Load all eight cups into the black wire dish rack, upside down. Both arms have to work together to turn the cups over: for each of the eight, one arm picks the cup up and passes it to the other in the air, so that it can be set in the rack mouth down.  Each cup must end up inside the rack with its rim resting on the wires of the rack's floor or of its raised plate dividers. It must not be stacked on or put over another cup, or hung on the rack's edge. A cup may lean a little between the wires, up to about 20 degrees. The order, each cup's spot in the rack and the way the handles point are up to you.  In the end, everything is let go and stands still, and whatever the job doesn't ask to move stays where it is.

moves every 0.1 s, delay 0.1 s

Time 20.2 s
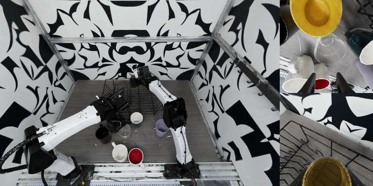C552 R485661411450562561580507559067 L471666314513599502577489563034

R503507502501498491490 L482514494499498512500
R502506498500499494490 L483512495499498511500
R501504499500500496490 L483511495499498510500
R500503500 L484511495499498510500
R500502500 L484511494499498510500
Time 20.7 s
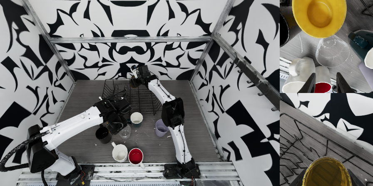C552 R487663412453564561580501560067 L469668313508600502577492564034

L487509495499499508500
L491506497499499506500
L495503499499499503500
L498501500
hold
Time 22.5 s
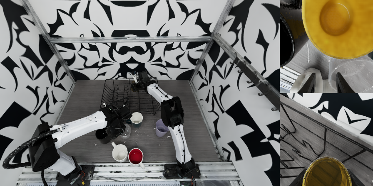C552 R487677412455565561580499560067 L464681311499600500576501565034

R498510502 L506507505502500497500
R498510501 L505507504502500497500
R499513500 L504508503
R499517499 L504508503
R499517499 L504508503
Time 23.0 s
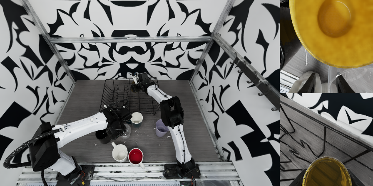C552 R487679413454564562580499560067 L465684311500600501576499565034

R499514499 L504506503
R499510499 L504504503
R499507499 L504502503
R499506499 L504501503
R499506499 L503501503
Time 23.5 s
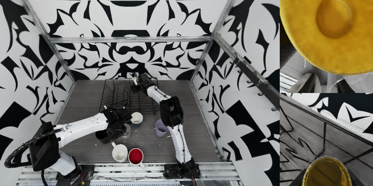C552 R487681413454564562580499560067 L465685311501600501576499565034

R499507499 L503501502
R500506498 L503501502
R500504499 L502501501
hold
hold
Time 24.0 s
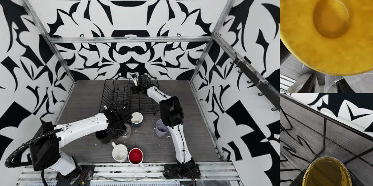C552 R487683412454564562580499560067 L466685312502600502576497565034

hold
hold
hold
R499500499499499500515 L500500499499501500466
R499499499500499500515 L500500499499500500466
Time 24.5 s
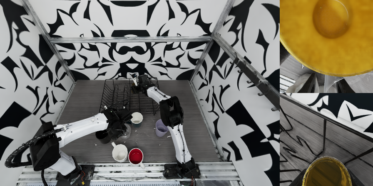C552 R487682413454564562580499560074 L466685312502600502576497565010

R500499500500499500513 L500500499499500500487
R500500500 L500500499499500500495
L500500499499500500495
L500500499499500500495
R501497498498500499500 L497492497499501501495
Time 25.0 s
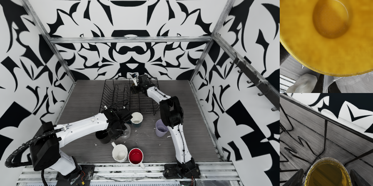C552 R487682412454564561580499561080 L466685312501600501576498564006

R502494496497500498500 L495484494499501503495
R502483494495501500500 L496464493505505500495
R502474492494502501500 L501446494511508496495
R504462481488506507500 L509426497523515490495
R507452471483509513500 L514413499531520485495
R511444453475514519500 L520412505539526480495
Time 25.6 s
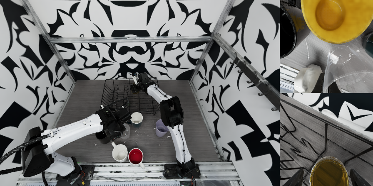C552 R487676408453569555582511556080 L468666307512598516585482550006

R513435441471517525500 L525415511544529477495
R516435426464520529500 L529427519549532474495
R521442417458523532500 L534438525552535471495
R525447413452525534500 L534445532554537470495
R526449409449526535500 L538439537557539467495
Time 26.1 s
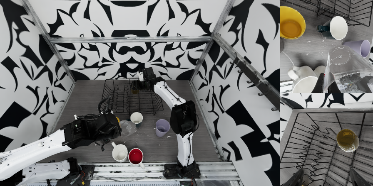C552 R491654385441569542581553526080 L473652308546578543586449500006

R525447409449526535500 L538431546559538464495
R523446408449525535500 L537423548561539462495
R521448413452523533500 L533422551559537464495
R520452418454522531500 L529422551558536466495
R518461428460518527500 L524430549552532470495
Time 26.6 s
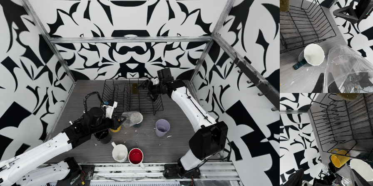C552 R501633355424558528549580467080 L480648330580538547560439448006

R517468436465516523500 L520437544548528474495
R513478452474511517500 L515443530540522479495
R510485465481508512500 L512443519533516483495
R506493478488504507500 L509437507529511485495
R504500485491502503500 L506440501525508487495
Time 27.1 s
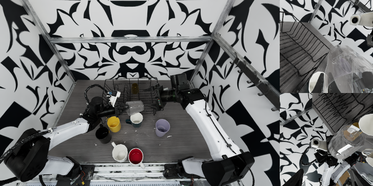C552 R505622340416548525525576440080 L484647346592514535537445425006

R503502489494501501500 L504449498521505490495
R503502490496501500500 L503457498518503492495
R503501491497501500500 L502461500516502493495
R503502491 L501462501515502493495
R503501492 L501465500513501494495
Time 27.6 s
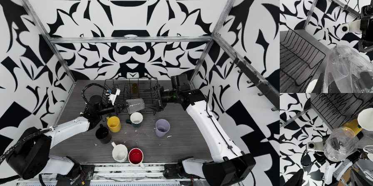C552 R505623338416548524524574437080 L485641345594507532532450419006

R502499494 L500473500511501495495
R502499497 L499482499507500496495
L499488499505500497495
L498492499
L498496499
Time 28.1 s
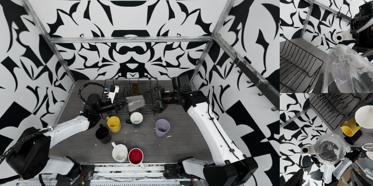C552 R506623337416549524524573436080 L485634346595500532529457414006

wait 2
L500503500
L500504500
L500504500
L500504500
L500504500
L500504500
L500504500
R495504502500500501514 L500504500
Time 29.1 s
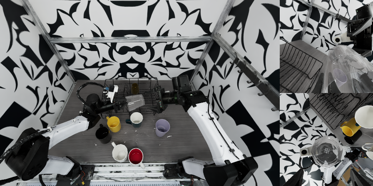C552 R506623337416549524524573436080 L485633345595498532528458414006

R490508503500500502514 L500504500
R486509505501501502508 L500504500
R483507506502501503500 L500504500
R481502508504501502500 L500503500
R482501510504502501500 L500502500
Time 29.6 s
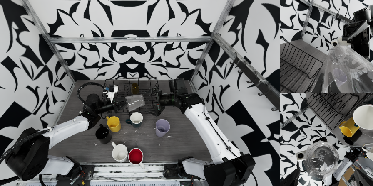C552 R502628337415547522523572434094 L485634345595499532528457414006

R483501511504502501500
R485503511503503500500
R487506511502503500500
R490505511501503499500
R490505511
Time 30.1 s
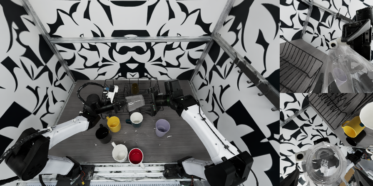C552 R498628338414546524521574436094 L485634345595499532529457414006

R490506510
R488506510
R488506510
R491507509
R493506508
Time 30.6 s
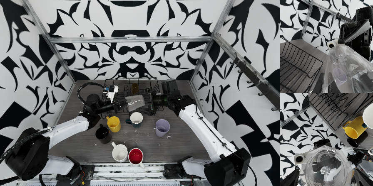C552 R495629339415546524522573436094 L485634345595499532529457414006

R495505508
R495504507
R495504507
R496504506
R497503505
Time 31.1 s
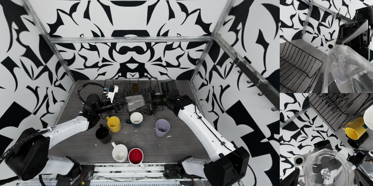C552 R494630340415547525521573435094 L485634345595499532529457414006

R498501504
R499500502
hold
hold
hold
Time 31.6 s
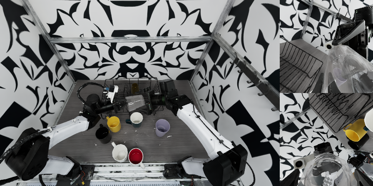C552 R494631341416547526521573436094 L485634345595499532529457414006

R500499499500499500460
R500499500500499500460
R500499500500499500474
R500499500501499501476
R500499500501499501476
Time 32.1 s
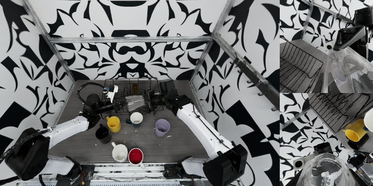C552 R494631341416547526521573435073 L485634345595499532529457415006

R500498500501499501476
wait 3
R499499499
R499499499
R499499499
R499499499
R499499498
R499499498
R499499498
R499499498
R500499499
R500498499
